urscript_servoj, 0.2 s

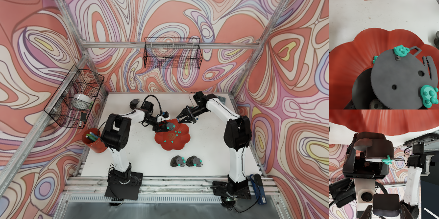R joints 25 124 107 -70 -66 94, 328 13 190, -35 84 -41, -92 -38 0, 30. L joints -13 103 62 -30 53 60, 323 93 98, 1 -82 -57, -99 -9 11, 56. Camera -143 55 895, 61 7 -79, 10 -99 0
servoj([0.4283, 2.1681, 1.8756, -1.2151, -1.1448, 1.6421]) # right
rq_move(175) # right
servoj([-0.2215, 1.8058, 1.0783, -0.5192, 0.9281, 1.0445]) # left
rq_move(103) # left

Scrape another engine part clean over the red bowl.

rq_move(255) # right
servoj([-0.2223, 1.7577, 1.0669, -0.5040, 0.9789, 1.0567]) # left
rq_move(210) # left
